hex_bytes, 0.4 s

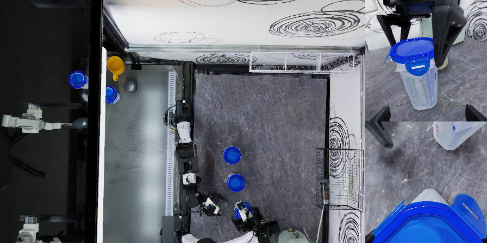R 280 1882 -422, -22 93 29, 87 5 50, 93. L 175 1898 -395, 91 12 -39, -40 9 -91, 81. Camera 2016, -1 100 2, 100 1 0

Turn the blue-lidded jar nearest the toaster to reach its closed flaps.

8297F37A17B07F07E20008057FF7FF80080080027E
